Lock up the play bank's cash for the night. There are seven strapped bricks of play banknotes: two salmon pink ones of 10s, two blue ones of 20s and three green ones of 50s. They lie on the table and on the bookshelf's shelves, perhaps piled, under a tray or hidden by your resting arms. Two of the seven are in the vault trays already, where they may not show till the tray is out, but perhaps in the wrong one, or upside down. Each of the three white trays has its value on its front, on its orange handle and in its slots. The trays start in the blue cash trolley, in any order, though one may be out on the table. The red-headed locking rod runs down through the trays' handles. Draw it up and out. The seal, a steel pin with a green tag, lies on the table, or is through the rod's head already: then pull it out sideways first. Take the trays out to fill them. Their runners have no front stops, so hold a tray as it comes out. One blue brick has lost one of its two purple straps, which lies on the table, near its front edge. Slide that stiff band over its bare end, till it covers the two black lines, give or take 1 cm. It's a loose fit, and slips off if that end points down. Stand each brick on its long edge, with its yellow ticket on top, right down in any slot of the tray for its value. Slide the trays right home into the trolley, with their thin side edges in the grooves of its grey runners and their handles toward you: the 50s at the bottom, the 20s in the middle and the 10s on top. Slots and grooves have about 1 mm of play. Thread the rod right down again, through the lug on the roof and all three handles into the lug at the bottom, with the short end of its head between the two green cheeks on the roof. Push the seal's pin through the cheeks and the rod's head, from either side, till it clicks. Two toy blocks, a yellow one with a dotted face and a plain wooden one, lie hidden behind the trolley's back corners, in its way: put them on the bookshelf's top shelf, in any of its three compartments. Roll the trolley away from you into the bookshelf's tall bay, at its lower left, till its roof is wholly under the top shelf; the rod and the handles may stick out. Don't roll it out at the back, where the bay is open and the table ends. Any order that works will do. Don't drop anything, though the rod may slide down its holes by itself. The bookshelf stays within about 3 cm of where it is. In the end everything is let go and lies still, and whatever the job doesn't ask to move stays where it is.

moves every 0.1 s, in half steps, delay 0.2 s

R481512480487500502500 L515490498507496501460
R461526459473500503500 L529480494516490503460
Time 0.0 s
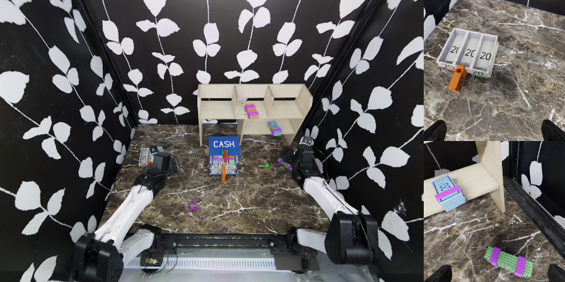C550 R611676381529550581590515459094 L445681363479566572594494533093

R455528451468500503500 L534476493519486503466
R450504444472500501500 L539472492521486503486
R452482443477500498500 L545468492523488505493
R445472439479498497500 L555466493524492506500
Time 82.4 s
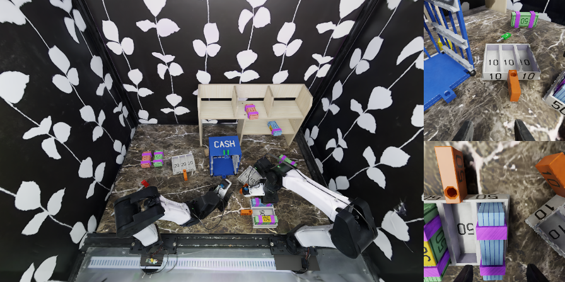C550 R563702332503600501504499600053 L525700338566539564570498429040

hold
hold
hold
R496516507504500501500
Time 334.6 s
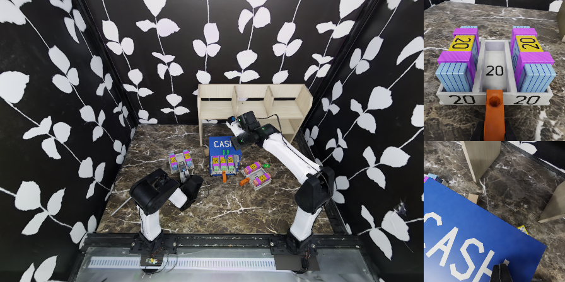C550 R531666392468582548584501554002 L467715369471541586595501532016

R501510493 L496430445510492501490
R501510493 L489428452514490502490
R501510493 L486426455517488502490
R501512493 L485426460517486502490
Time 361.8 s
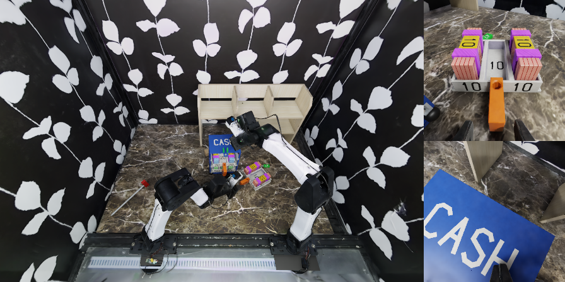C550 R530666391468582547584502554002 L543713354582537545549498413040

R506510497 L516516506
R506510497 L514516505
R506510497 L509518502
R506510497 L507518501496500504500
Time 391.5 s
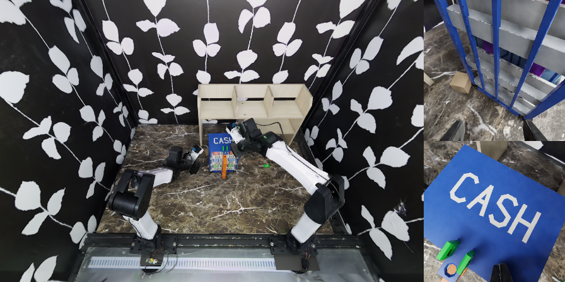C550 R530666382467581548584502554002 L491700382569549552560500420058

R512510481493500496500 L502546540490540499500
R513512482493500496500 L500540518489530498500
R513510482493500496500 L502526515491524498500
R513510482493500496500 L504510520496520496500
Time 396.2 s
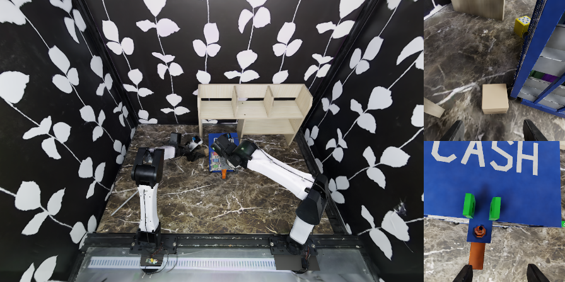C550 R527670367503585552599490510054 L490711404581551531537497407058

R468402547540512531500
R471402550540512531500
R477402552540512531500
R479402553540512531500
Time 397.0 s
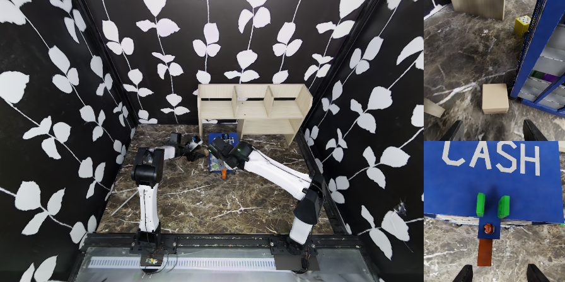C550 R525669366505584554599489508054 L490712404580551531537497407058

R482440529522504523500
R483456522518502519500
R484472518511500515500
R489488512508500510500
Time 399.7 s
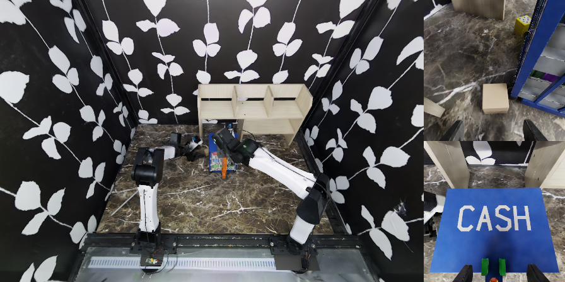C550 R523661379495571570600504502054 L490712404580551531537497407058

R488530505494498497500
R488530505496498496500
R488530505496498496500
R488530505496498496500
R488526505494498497500
R492516503
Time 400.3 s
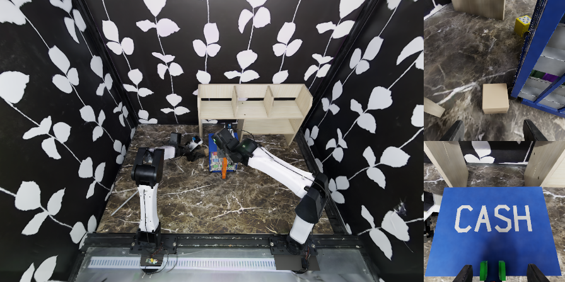C550 R523662379496572569600503502054 L490712404580551531537497407058

R494504500
R497494500
R500492500
R500492500
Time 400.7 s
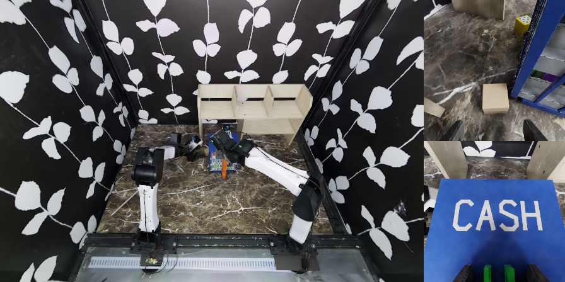C550 R522666380497574567600502503054 L490712404580551531537497407058

R500492500
R500492500
R500492500
R500492500
R500492500
R500492500
R500494500
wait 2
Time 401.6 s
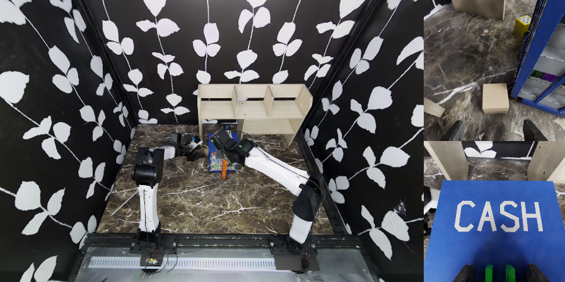C550 R522665380496574568600502503054 L490712404580551531537497407058

R501500499501500499460
R503500500501500499460
R503500500500500500473
R500500500500500500485
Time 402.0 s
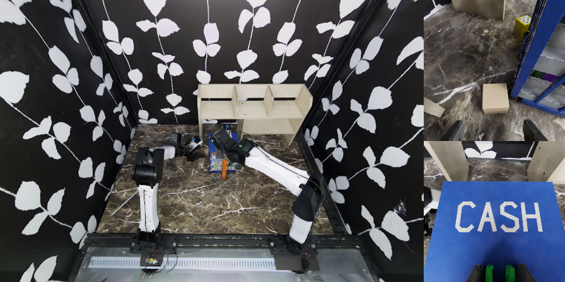C550 R522665380496574568600502503030 L490712404580551531537497407058

R500500500500498500485
R500500500500498500485
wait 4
R502500489501500501490
R503500476501502501490
R504500466
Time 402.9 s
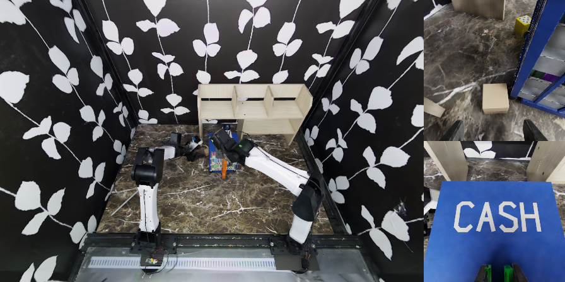C550 R522665380497573568600502503024 L490712404580551531537497407058

R509500460
R511500464500506500490
R509500463499508499490
R511502464499508499490
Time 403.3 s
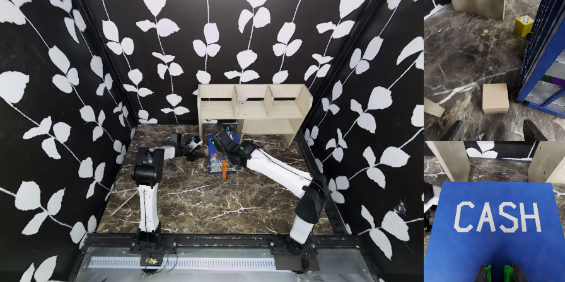C550 R522665378495573568600502505024 L490712404580551531537497407058

R511502461499508499490
R511502464499508499490
R510500466499506499490
R507500466
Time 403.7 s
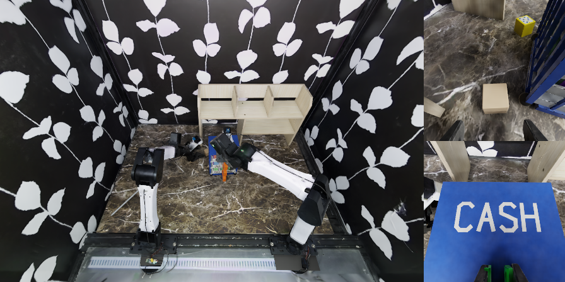C550 R522665375495573569600502504024 L490712404580551531537497407058

R507500463
R506500460
R507500466
R506500470
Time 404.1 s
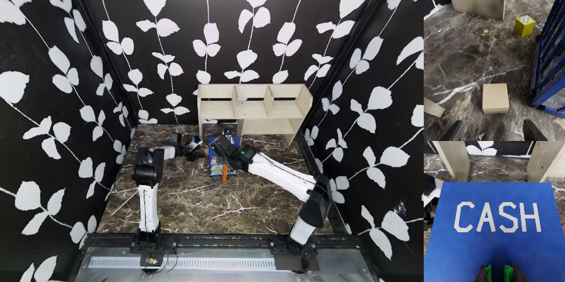C550 R522665373496573569600502504024 L490712404580551531537497407058

R506500476
R506500476
R506500476
R505502477
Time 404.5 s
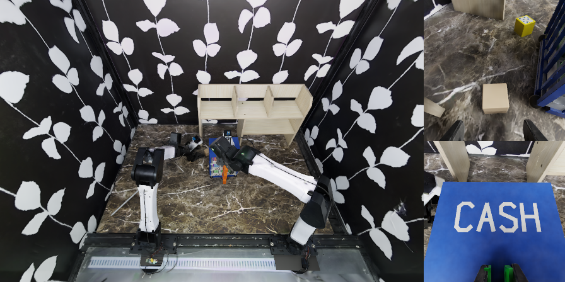C550 R522665372496573569600502504024 L490712404580551531537497407058

R505502480
R504500487
R504500493
R504500496
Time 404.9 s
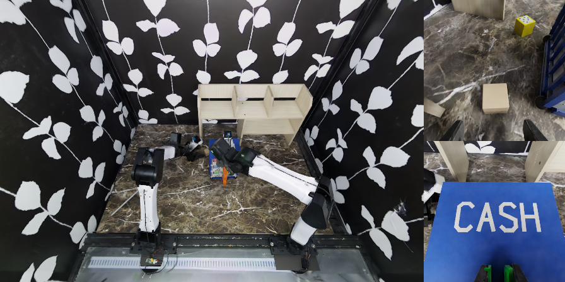C550 R522665370497573569600502502024 L490712404580551531537497407058

R504500498
R504500498
hold
R503500500499498501531
R503500500499498501531
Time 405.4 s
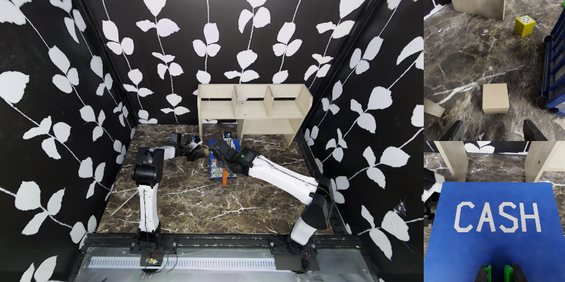C550 R523665369497573569600502502024 L490712404580551531537497407058

R500500503500498500522
R494502513
R492508515
R492508515
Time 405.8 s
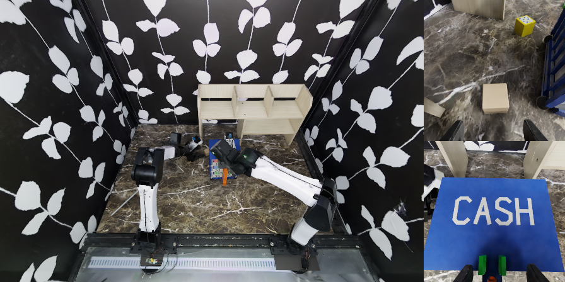C550 R524664367497574568600502503054 L490712404580551531537497407058

R491508513
R491508510
R493510507
R496506504
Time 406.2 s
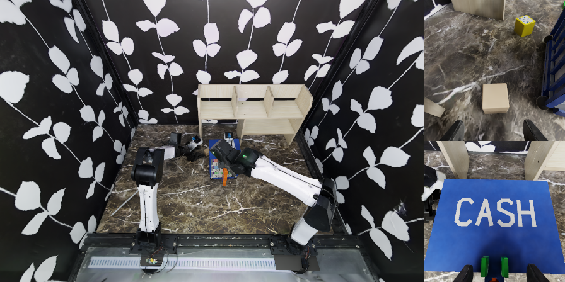C550 R523664368496573568600502503054 L490712404580551531537497407058

R506478481497500497500
R516454461495502493500
R512430460498494496500
R508416467501486501500
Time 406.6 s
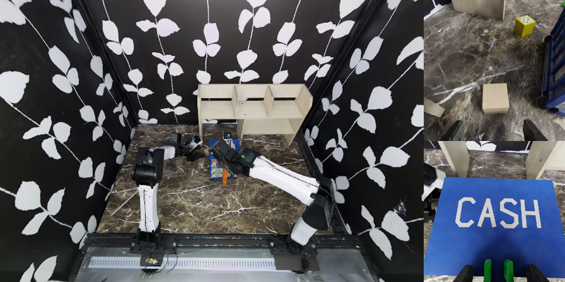C550 R523664368497574567600501503054 L490712404580551531537497407058

R507424498507472504500
R504424525509460508500
R518426546513450512500
R531434555515444513500
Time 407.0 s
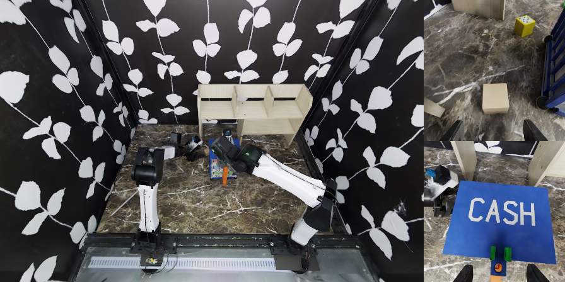C550 R522656366492574567599501512054 L490712404580551531537497407058

R539444549515438513500
R536452543515432513500
R529454542518428513500
R523454543519426515500
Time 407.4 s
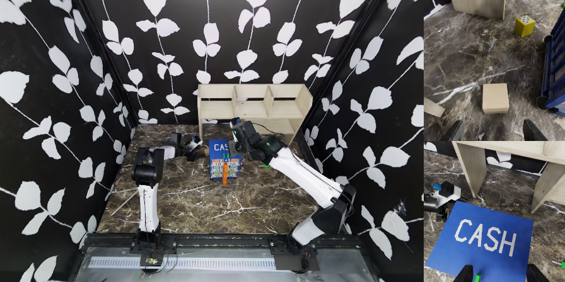C550 R531650377475571566595504532054 L490712404580551531537497407058

R504458520516440512500
R501466523518442513500
R503472532519440515500
R500476530516450512500
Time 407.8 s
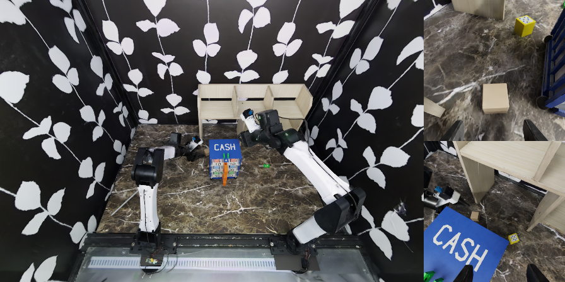C550 R540647386459567562586506551054 L490712404580551531537497407058

R510490539519456512500
R505500537522454512500
R506506544526452513500
R509528543523462510500
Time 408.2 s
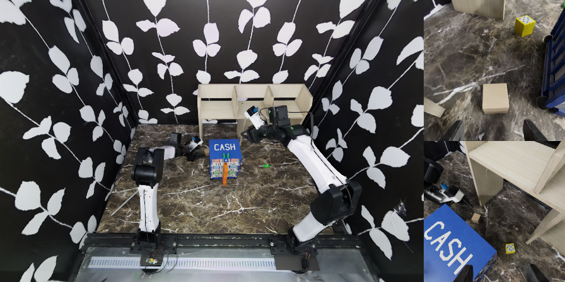C550 R544649393443562554572506569054 L490712404580551531537497407058

R502542534522468509500
R493552523522472509500
R489540515516478509500
R492546515512482508500
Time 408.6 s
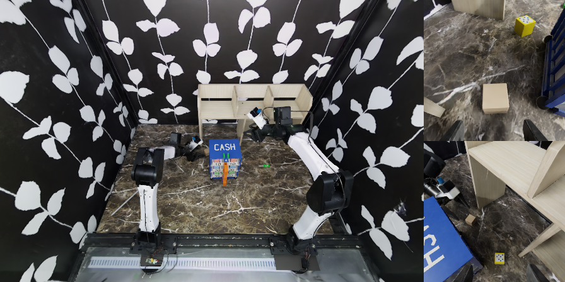C550 R548656401434556550561501579054 L490712404580551531537497407058

R494552513510484507500
R495568509509484505500
R495560506506486505500
R495562506505486507500
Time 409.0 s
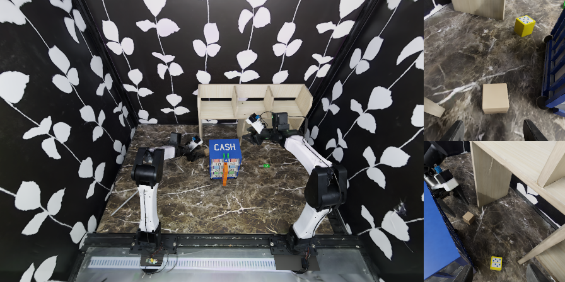C550 R548666403430553547555499583054 L490712404580551531537497407058

R496560507506484505500
R496572507505484507500
R496562502503486506500
R496566499503484506500
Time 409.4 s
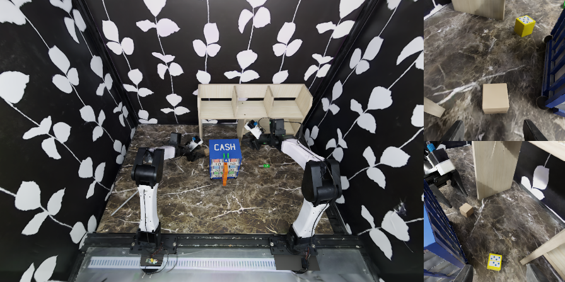C550 R548678405428553545551498586054 L490712404580551531537497407058

R494564500505484507500
R494574503505482507500
R496566499500486506500
R497560494497488506500
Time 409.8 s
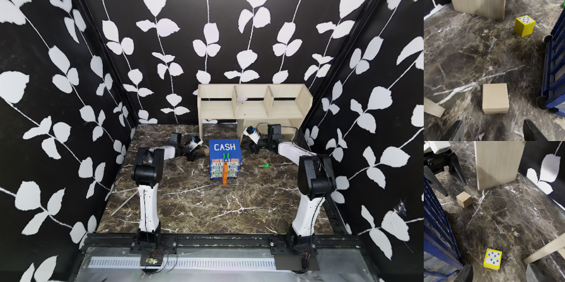C550 R548690407426552542547497588054 L490712404580551531537497407058

R497546492495490506500
R497542492495492506500
R498542490492492506500
R497536492492492506500
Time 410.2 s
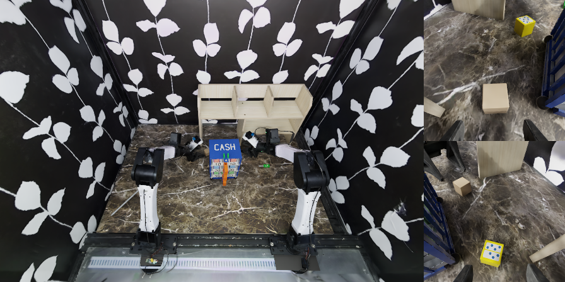C550 R549700408424553538544498590054 L490712404580551531537497407058

R497528492492494506500
R495520493495494506500
R495512493496494507500
R496508496496494507500
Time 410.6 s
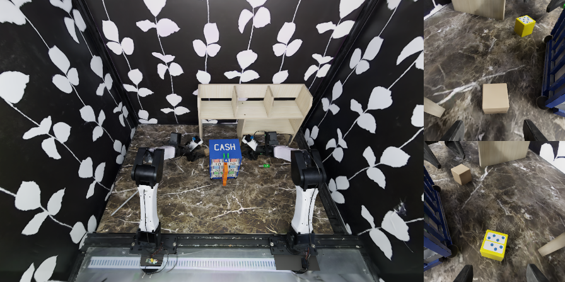C550 R549707408424555535543501590054 L490712404580551531537497407058

R496510496496494507500
R496512496497496506500
R494504497499496507500
R494498497499496507500
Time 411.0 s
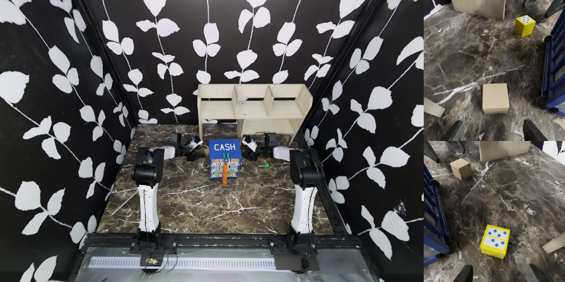C550 R550710408424555534543503590054 L490712404580551531537497407058

R494498495497496506500
R495498493497496506500
R495498493496496507500
R495498493496496507500
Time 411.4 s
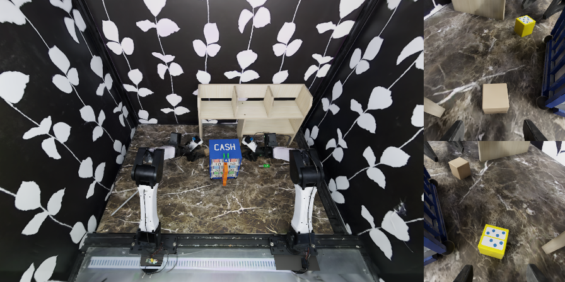C550 R550710408424555535543502590054 L490712404580551531537497407058

R495500493496496504500
R497500494
R497498497
hold
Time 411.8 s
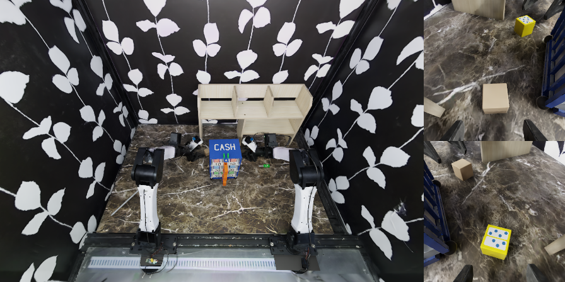C550 R549711407422554533541503591054 L490712404580551531537497407058

hold
hold
hold
hold
